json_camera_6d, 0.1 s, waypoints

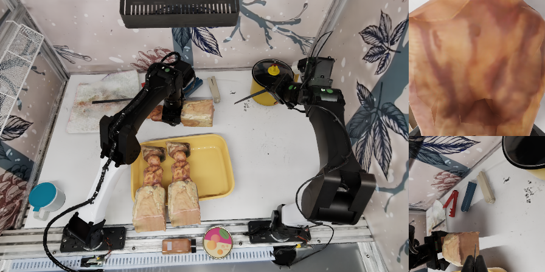R 212 -155 808, -46 -29 84, 67 50 54, 1. L -116 -83 965, -6 39 92, 10 -91 40, 78. Camera 883, 1 -50 -86
{"right": {"position": [0.212, -0.155, 0.808], "rotation": [0.577, -0.816, 0.041, 0.673, 0.503, 0.543], "gripper": 0.001}, "left": {"position": [-0.116, -0.083, 0.965], "rotation": [-0.993, -0.114, -0.014, 0.099, -0.912, 0.398], "gripper": 0.078}}

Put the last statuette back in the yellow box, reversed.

{"right": {"position": [0.211, -0.155, 0.807], "rotation": [0.570, -0.821, 0.040, 0.676, 0.495, 0.546], "gripper": 0.000}, "left": {"position": [-0.113, -0.095, 0.948], "rotation": [-0.995, -0.099, 0.008, 0.095, -0.925, 0.367], "gripper": 0.037}}
